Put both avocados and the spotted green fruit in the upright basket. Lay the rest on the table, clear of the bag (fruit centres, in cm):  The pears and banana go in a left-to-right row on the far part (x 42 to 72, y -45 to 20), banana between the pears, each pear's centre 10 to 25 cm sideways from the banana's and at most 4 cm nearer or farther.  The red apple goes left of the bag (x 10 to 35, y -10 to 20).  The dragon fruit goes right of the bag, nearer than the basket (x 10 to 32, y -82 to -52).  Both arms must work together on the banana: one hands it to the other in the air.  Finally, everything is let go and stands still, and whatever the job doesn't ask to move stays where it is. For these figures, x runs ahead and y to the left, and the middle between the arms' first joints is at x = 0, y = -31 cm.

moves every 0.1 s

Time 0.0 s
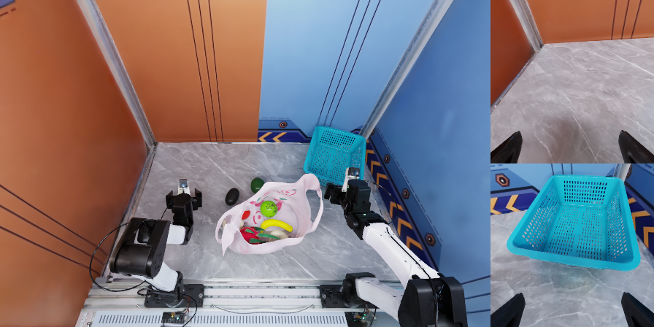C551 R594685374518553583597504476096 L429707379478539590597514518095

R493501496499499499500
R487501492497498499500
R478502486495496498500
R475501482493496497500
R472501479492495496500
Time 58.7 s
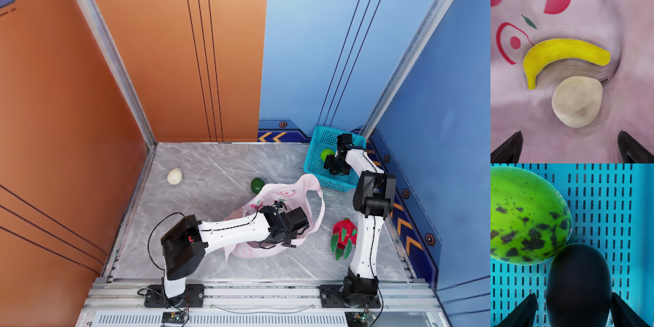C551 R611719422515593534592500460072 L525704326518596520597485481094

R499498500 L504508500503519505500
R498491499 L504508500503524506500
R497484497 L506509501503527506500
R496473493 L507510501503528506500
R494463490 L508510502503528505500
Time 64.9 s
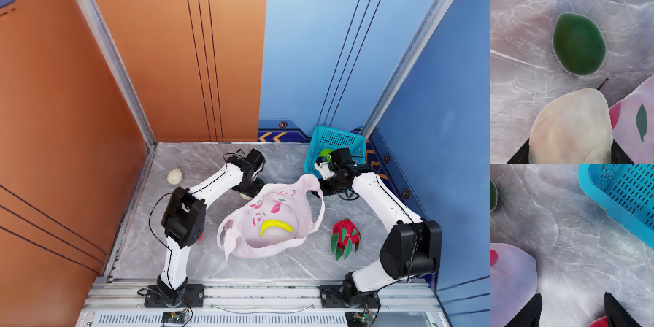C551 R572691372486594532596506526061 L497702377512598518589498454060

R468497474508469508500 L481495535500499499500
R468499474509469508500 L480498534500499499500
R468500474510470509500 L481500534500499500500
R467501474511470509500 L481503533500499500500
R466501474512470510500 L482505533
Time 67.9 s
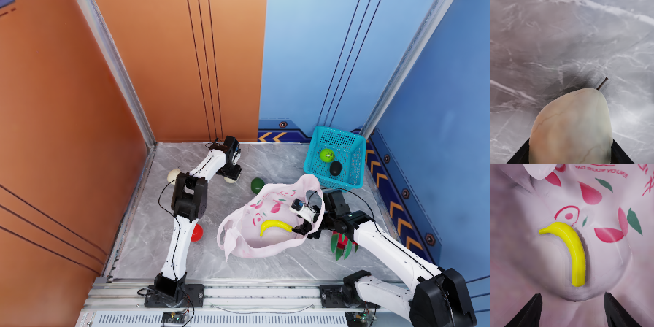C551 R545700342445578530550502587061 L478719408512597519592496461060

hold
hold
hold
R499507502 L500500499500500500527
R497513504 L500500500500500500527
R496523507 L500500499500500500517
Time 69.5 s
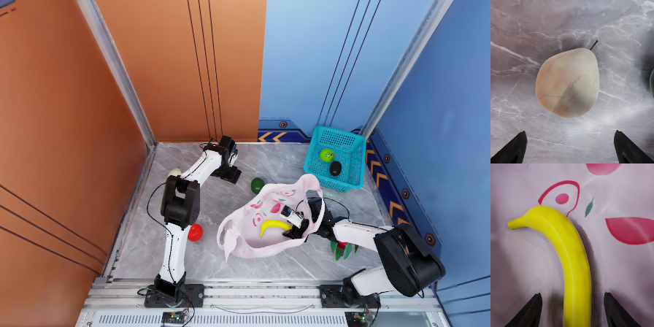C551 R540722347444578528549503587061 L475709398512598518592496461086

R500505506502503499500 L494470483
R501503504501503499500 L494473484
R502504502500503498500 L495473483
R502505501499503498495 L495470485
R502505501499503498495 L496471487
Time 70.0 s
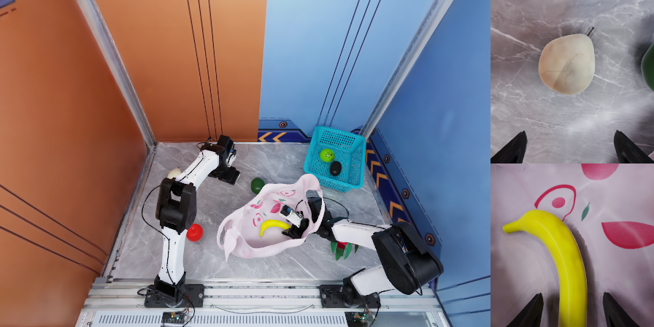C551 R539722348444578530549502587058 L473705393512598517592496461086

R502505501499503498490 L496473488
R502503501499502499490 L496476489
R501501500500501499490 L496477489
R501501500500500500490 L496477488
R500500500500500500490 L496476488
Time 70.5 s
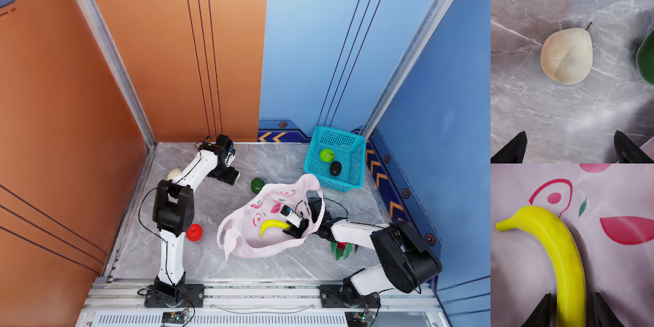C551 R540724348446579531551502586040 L472702391511598517592496461086

R500500500500500500490 L497477490
R500500500500500500490 L497480492
R500500500500500500490 L498483494
R500500500500500500490 L498484494
R500500500500500500490 L498484495
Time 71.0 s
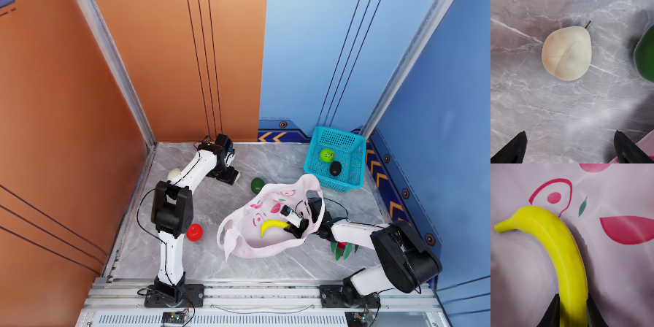C551 R540724348446579531551502586022 L472700390512598517592496461086

R500500500500500500490 L498484495
R500500500500500500490 L499485496
R500500500500500500492 L499490497
R500500500500500500492 L499497498
R500500500500500500495
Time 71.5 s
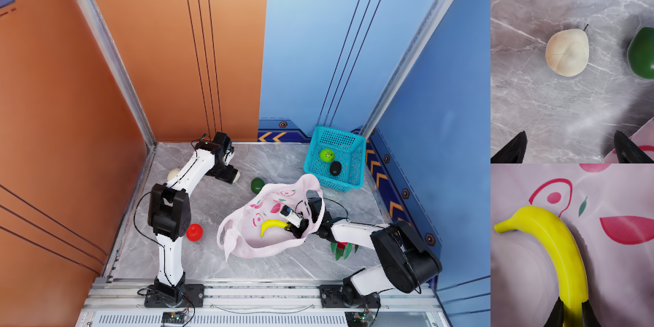C551 R540724348446579531551502586016 L472696389512597519592496461086

R500500500500500500495 L500503500
R500500500500500500505 L500502501
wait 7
R498493502 L503499497502503498495
R497486504 L505497493504506496495
R494477508 L508494489507509492490
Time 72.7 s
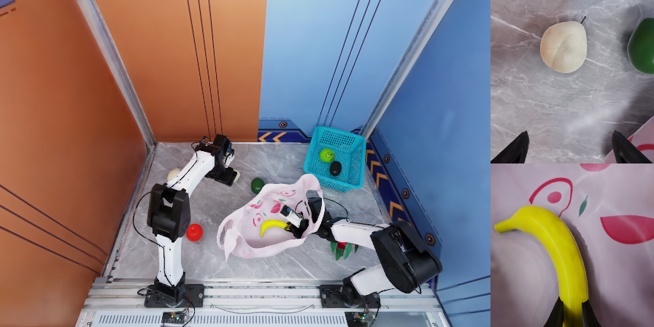C551 R540723348447579530551502586016 L472699386514598517591495458080

R491468513 L510485489511511489490
R487461520501502501500 L513477492516513486490
R486460522501504500500 L515476494518514484491
R484463523499506500500 L517478495520515484494
R483466524499507499500 L518480496520516483500
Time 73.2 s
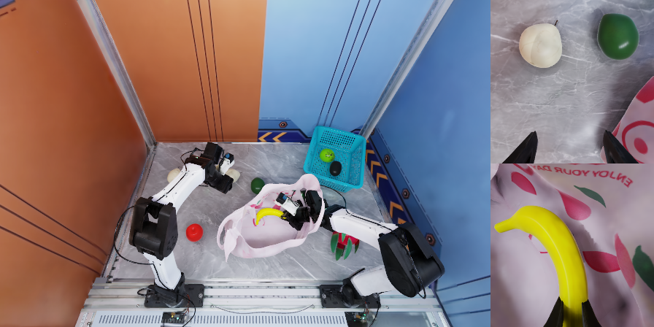C551 R534710356447578533554501584016 L473696379531592525582488445066

R483471527498509499500 L519480497522516483500
R483476529498510499500 L519478498523516483500
R483479529498510499500 L519477498524516484500
R483479529498510499500 L519475499524515484500
R489482522499507500500 L516477503520511488500
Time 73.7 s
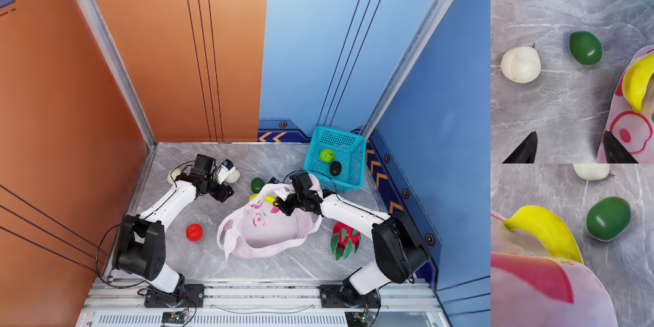C551 R526702368451579537562501579016 L477694374550579535570486430066

R490484520500506500500 L515477503519510489500
R492486517500505500500 L515477503518509490500
R490486517500505500500 L513480500516508490500
R490485517501504500500 L511480500515507491500
R491485515501503500500 L510481501514506492500
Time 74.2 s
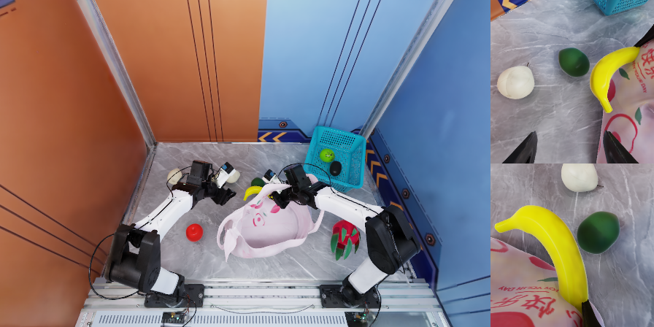C551 R523700373453579539566502575016 L480692373560570540564490423066

R492486514 L510482501513506493500
R493487512501502500500 L509482501512505493500
R494487511 L509483500511505494500
R493487510501502501500 L509483499511504494500
R493487511 L509483499511504494500
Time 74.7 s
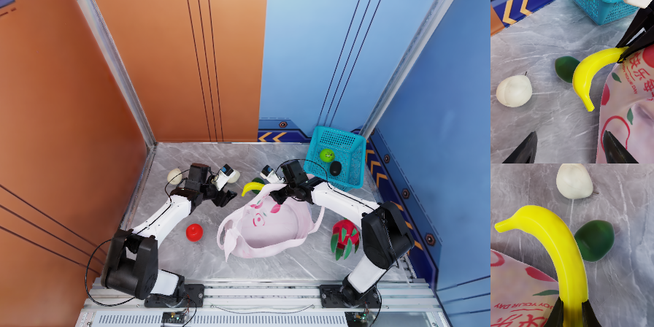C551 R522698377454580540567502574016 L481690372564564543560492421066

R493488510 L508484499510504495500
R495489508 L508484501509504495500
R496489506 L507485502508503496500
R497489504 L507487501507503497500
R497489505 L506488501506503497500
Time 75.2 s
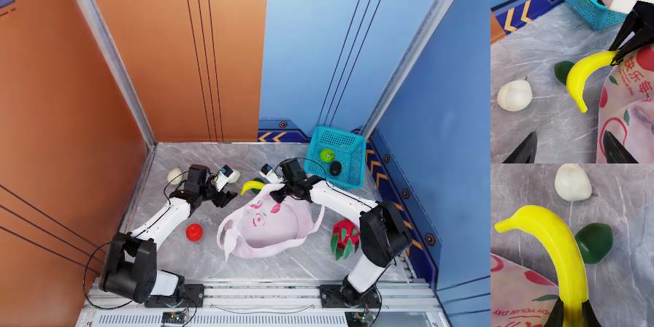C551 R521698378455580540568502573016 L482689371566561544559494420066

R497489505 L506489501506503497500
R497489505 L505491501505502497500
R497490504 L504494501503501498500
R498494502 L502496501
R499498500 L500498501
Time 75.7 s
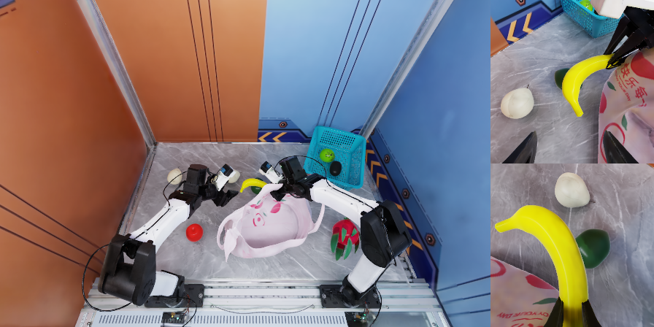C551 R520696379454579541568502573016 L483687372568557546558496419066

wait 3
L506503505
L511506510
L518511516
L522515522499500501500
L516509521
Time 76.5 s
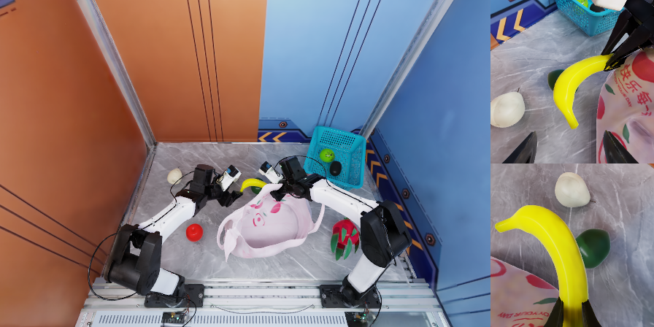C551 R520696379454579541568502573016 L488691374569558542555495417066

L514505523502497500500
L513503522503497500500
L514505521502497500500
L512507519501497501500
L510505518502497501500
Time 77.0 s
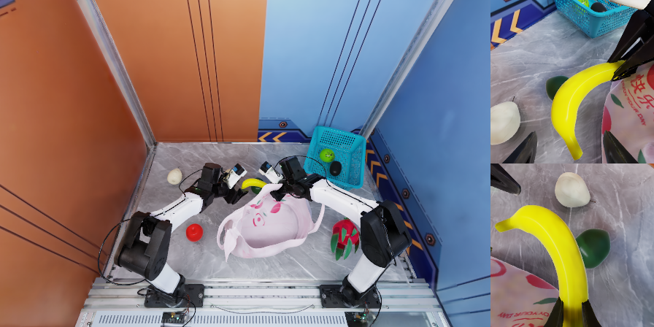C551 R520696379454579541568502573016 L493694378570558542555495417066

L509504517502497501500
L508504516501497500500
L505503513501497500500
L505503513501497501500
L506503513501497501500
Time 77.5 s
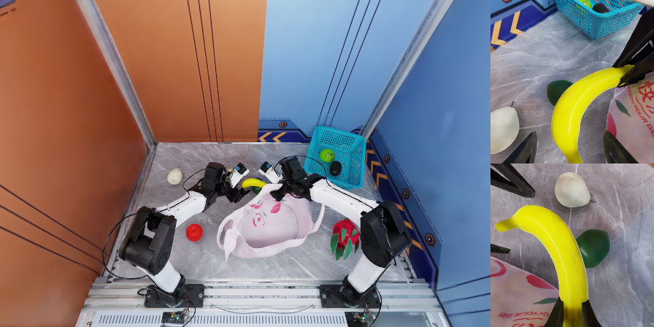C551 R520696379454579541568502573016 L496695380570557543555496417066

L507504513
L505504512
L503503511500497501500
L502501510501497501495
L502501509501497501495
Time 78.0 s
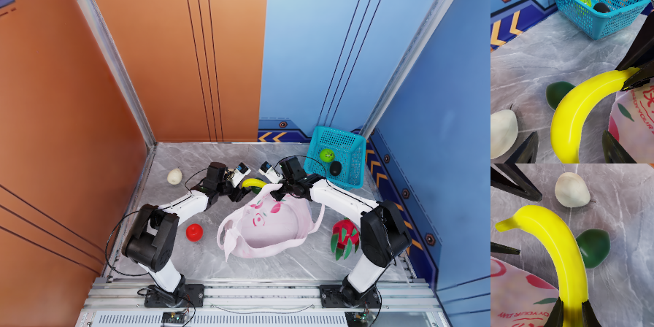C551 R520696379454579541568502573016 L497696381569557544556496417062

L502501509500498501490
L502502508500498501490
L501502507500498501490
L500503503500498500490
L500501501500499500490
